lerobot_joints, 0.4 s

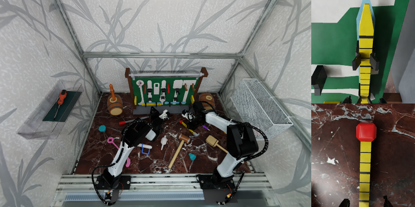R joints 12 101 65 -37 -8 -27, 356 -202 48, 23 19 -95, 66 -75 1, 35. L joints -40 134 62 76 -56 93, 471 79 101, 97 26 1, 1 -1 -100, 27. Camera -116 67 883, 64 -1 -77, -1 -100 1
{"right_j1.pos": 12.0, "right_j2.pos": 101.0, "right_j3.pos": 64.6, "right_j4.pos": -37.2, "right_j5.pos": -7.8, "right_j6.pos": -27.2, "right_grip.pos": 38, "left_j1.pos": -40.4, "left_j2.pos": 133.7, "left_j3.pos": 62.0, "left_j4.pos": 75.6, "left_j5.pos": -56.2, "left_j6.pos": 92.8, "left_grip.pos": 29}

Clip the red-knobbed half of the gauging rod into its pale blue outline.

{"right_j1.pos": 12.3, "right_j2.pos": 103.5, "right_j3.pos": 62.4, "right_j4.pos": -32.7, "right_j5.pos": -7.9, "right_j6.pos": -25.9, "right_grip.pos": 36, "left_j1.pos": -40.4, "left_j2.pos": 133.8, "left_j3.pos": 62.0, "left_j4.pos": 75.6, "left_j5.pos": -56.2, "left_j6.pos": 92.8, "left_grip.pos": 29}
